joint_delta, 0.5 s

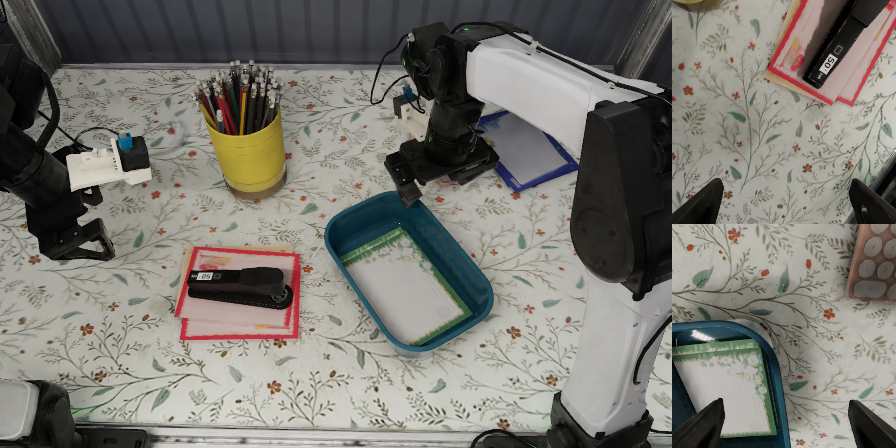R joints 22 110 90 -65 1 -3, 352 -162 111, 8 3 -100, 43 -90 1, 88. L joints 3 80 68 -72 14 68, 251 278 159, 10 -23 -97, -91 -42 0, 88. Camera -129 -41 704, 57 3 -82, 2 -100 -2

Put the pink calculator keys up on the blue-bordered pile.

R427650676487490441501 L500500500500500500501
